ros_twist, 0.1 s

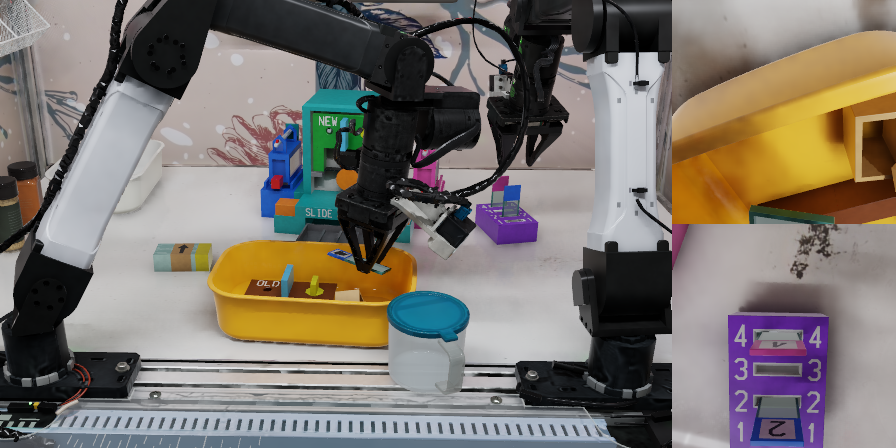R 417 -268 125, 26 5 -96, 22 -98 0, 42. L 150 -46 80, 6 12 -99, -88 47 0, 25. Camera -704 -27 467, 93 2 -37, 3 -100 0

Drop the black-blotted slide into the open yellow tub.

right_twist: {linear: {x: 0.000, y: 0.000, z: 0.000}, angular: {x: 0.00, y: 0.00, z: 0.00}}
right_gripper: {position: 0.042}
left_twist: {linear: {x: -0.013, y: 0.029, z: -0.051}, angular: {x: 0.11, y: 0.05, z: 0.03}}
left_gripper: {position: 0.020}
